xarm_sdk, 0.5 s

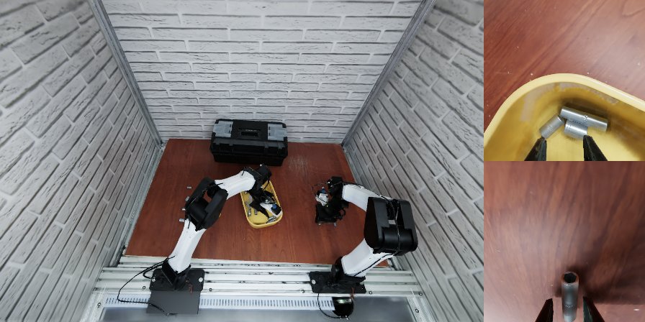R 244 -301 19, -9 17 -98, -1 -99 -17, 24. L 267 -66 47, -34 -50 -79, -67 72 -17, 32. Camera -113 66 891, 63 0 -78, 1 -100 1
right.set_servo_cartesian([243.7, -300.8, 19.1, -170.1, 5.4, 0.6])
right.set_gripper_position(221)
left.set_servo_cartesian([267.5, -66.0, 47.3, -168.1, -35.7, -144.0])
left.set_gripper_position(295)

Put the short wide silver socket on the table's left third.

right.set_servo_cartesian([243.6, -300.8, 19.0, -170.1, 5.5, 0.6])
right.set_gripper_position(224)
left.set_servo_cartesian([263.0, -62.2, 21.6, -171.8, -35.7, -141.8])
left.set_gripper_position(291)
